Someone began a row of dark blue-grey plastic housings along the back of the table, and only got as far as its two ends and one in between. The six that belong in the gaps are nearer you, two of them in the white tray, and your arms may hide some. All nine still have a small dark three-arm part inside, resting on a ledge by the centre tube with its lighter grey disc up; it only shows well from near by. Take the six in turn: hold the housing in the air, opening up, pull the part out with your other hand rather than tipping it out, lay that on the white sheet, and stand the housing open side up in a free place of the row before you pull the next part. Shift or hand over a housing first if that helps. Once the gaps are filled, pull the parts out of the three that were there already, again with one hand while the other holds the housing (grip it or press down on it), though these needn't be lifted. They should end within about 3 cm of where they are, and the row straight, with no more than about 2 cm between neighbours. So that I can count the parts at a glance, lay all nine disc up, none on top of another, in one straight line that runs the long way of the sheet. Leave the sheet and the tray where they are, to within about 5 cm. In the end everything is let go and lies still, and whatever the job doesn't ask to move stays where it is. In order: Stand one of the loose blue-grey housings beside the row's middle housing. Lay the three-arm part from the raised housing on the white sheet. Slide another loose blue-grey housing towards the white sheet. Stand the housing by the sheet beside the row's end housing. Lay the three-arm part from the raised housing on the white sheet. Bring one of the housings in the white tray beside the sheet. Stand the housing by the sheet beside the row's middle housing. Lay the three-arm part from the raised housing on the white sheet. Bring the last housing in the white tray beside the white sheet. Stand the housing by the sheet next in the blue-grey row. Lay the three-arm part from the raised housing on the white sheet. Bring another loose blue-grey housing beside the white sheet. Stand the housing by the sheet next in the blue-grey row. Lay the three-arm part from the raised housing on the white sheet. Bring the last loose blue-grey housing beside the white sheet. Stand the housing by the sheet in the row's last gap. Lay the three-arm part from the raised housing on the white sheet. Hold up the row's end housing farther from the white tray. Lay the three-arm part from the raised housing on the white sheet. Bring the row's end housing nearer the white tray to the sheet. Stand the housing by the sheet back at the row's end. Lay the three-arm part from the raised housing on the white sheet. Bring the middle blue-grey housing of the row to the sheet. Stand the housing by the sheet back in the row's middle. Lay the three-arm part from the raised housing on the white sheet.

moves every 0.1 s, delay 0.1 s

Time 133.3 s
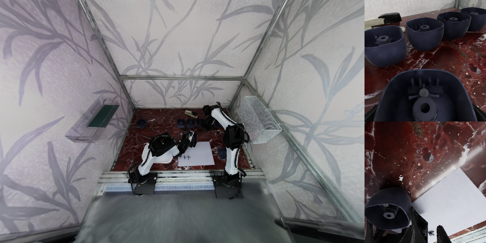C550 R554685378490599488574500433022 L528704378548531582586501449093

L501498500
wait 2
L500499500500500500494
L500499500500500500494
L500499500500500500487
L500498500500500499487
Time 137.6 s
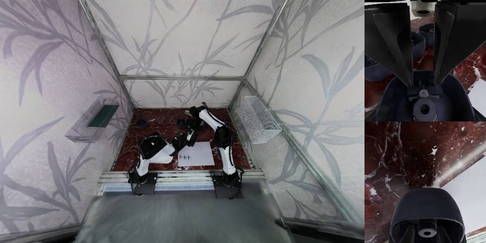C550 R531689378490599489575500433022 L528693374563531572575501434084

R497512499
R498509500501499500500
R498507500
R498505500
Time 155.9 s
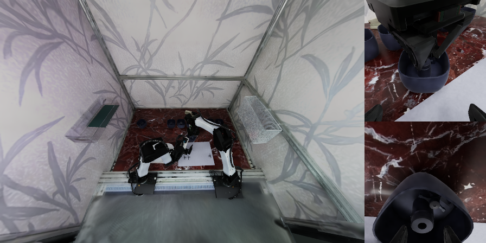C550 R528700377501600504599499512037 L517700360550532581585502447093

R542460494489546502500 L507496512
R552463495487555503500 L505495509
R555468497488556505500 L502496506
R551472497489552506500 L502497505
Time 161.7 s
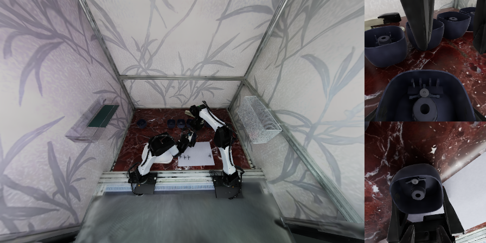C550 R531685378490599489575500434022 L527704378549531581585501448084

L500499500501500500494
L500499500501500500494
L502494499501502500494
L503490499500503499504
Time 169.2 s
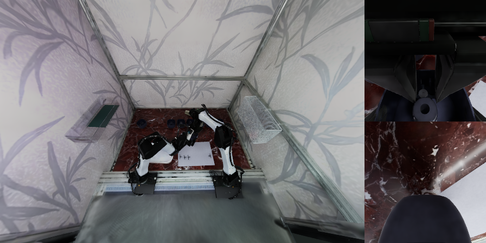C550 R531693377489599488575500433022 L528692374562531572575501434084

L499502499
L499502499
hold
hold
R501500501501500499485
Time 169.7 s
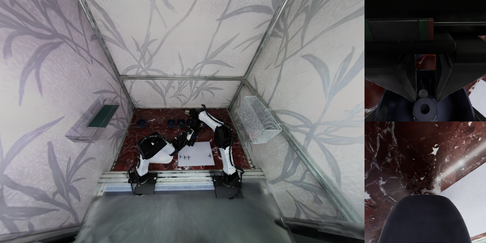C550 R530693377489599487575500433022 L528692374562531572575501434084

R501500501501500499485
R500500501501500499493
hold
hold
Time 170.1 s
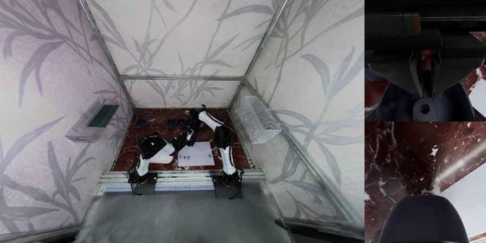C550 R531693377490599487575499433010 L527693374562531572575501434084

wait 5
R500497498
R500494495499499499500 L501499501
R500486493 L501500501
R501478492498499499500 L501501501500501499500
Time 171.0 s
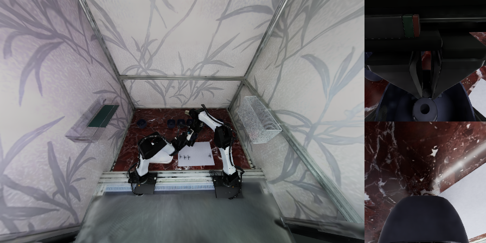C550 R531693377491599488575499434010 L527693374562531572575501434084

R501473493 L501502500
R501472494497500501500 L501503500500501499500
R503480497497499501500 L498503495
R504488498497497502500 L495504491500501499500
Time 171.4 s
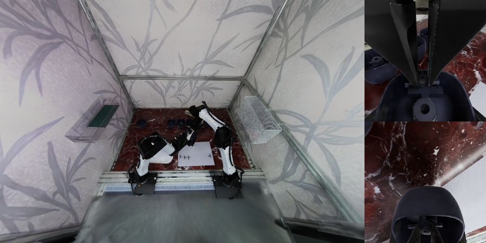C550 R531685379491599491575501434010 L528691374563529572575501434084

R509495497498487502500 L485503486500500500500
R513498496500478503500 L479498483500498500500
R515504485500461502500 L465489493500494500500
R516509475501446501500 L456483504499489500500
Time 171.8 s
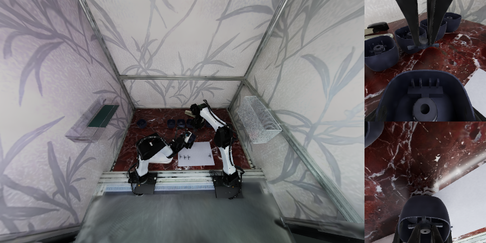C550 R534684381493599492582501443010 L522694369562532572575501434084

R517507465501434502500 L445481519499484501500
R517502462503428504500 L435485530497480503500
R517500461504425505500 L430490535496478504500
R515503460503423504500 L430494535496477504500
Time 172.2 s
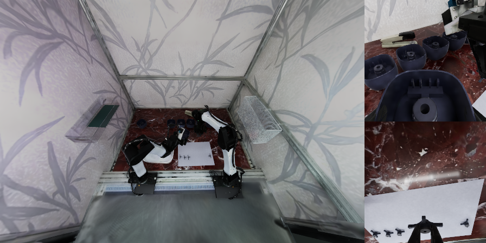C550 R542691370502599486600497498010 L506684375552528581584500446084

R514506460503423504500 L430501534496477503500
R514508461502423503500 L429506534496477503500
R515510460501424503500 L427508535496477502500
R514511461501424503500 L427506536497477501500
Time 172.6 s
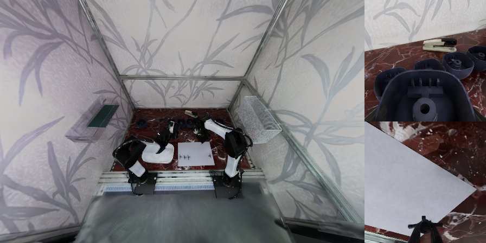C550 R550695356512599491576497565010 L484680387530528591595500469084

R513515461500429503500 L432508535500478499500
R512518461499433502500 L438511535502480499500
R508520468499448503500 L451526532502484499500
R505521474499462503500 L459535528502486499500
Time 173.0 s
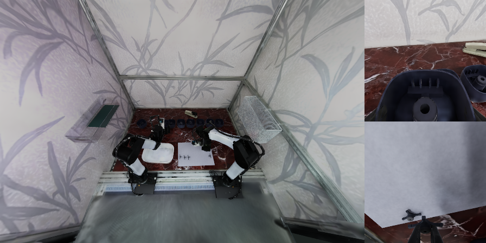C550 R557702342517599500513498599010 L460685399506529596600500494084

R501520483499478504500 L472534520500490500500
R498520487498489504500 L480527514500493500500
R497515490498494504500 L489510511502496499500
R497512490497497503500 L493504508502497499500
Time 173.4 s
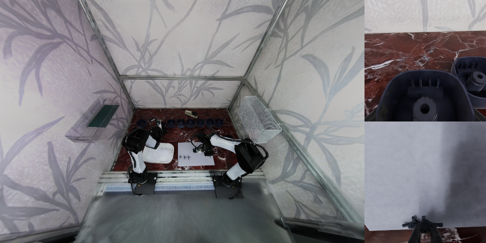C550 R558707339516599504497497600010 L453696402498532595600501501084

R498510488496497502500 L496502506
R499509486495498502500 L496503506
R500508485494498501500 L496504505
R500507485494498501500 L496505505
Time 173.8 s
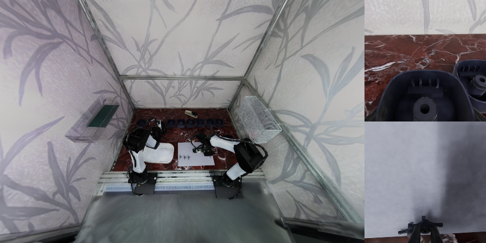C550 R558709340515599505497496600010 L453695402498531595600501502084

R500506485494498501500 L496505505
R500505485495498502500 L496505505
R500505485495498502500 L496505503
R500504485495498501500 L496503502
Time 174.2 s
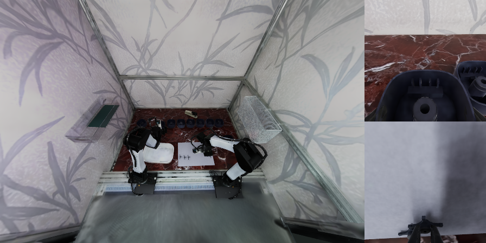C550 R558709339516599504497496600010 L453696403498531595600500502084

R499502488495498502500 L498502501
R497500492497499502500
R499500493497499502500
R500499495
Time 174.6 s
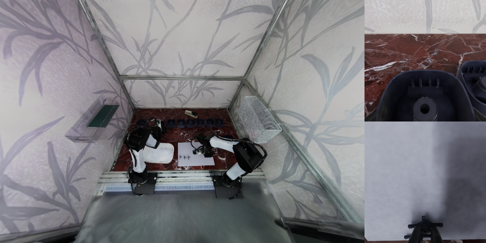C550 R558711337515599502495499600010 L452697403496531595600500504084

R500498497
R500498499
hold
hold
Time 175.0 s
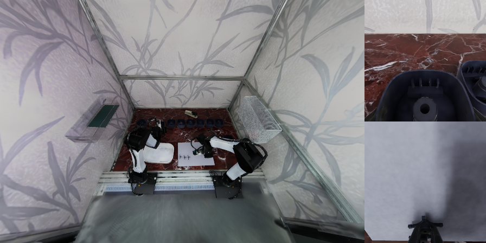C550 R558710336514599500494501600010 L452697403496531595600500504084

hold
hold
R500500501500501500528
R500500501500501500528 L500500499
R500499501500501500518 L500499500
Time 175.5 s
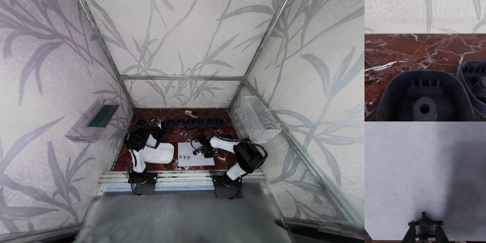C550 R558710336514599500494501600036 L452697403496531595600501504084

hold
R502494499500500499500 L501500502
R503489497499499498500 L501501505
R510481502499497498500 L501506511
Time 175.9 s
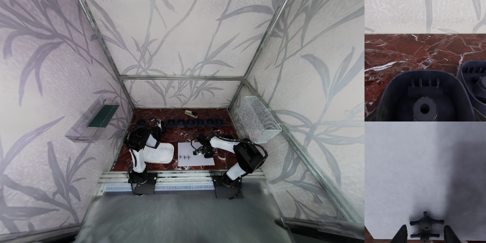C550 R559710335515599499494502600037 L452697404496531595600500504084

R515475508499496498500 L500512515
R528474522500494498500 L499515518
R541475531501493498500 L498514519
R555479537501493497500 L499509520
